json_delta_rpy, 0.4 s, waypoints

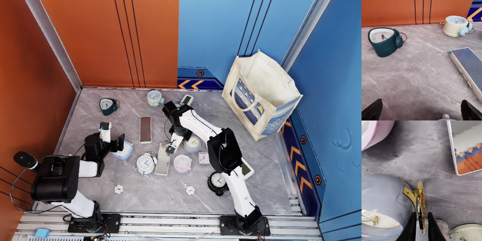R 390 -45 52, 15 -9 -99, 46 89 -1, 15. L 383 290 76, 90 -14 -41, -15 -99 1, 94. Camera -139 -19 964, 57 -2 -82, 1 -100 3

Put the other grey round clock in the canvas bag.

{"right": {"position": {"x": -0.6, "y": 0.2, "z": -0.5}, "rotation": {"roll": -0.1, "pitch": 0.0, "yaw": 0.1}, "grip": 0.06}, "left": {"position": {"x": 0.1, "y": 0.0, "z": 0.2}}}
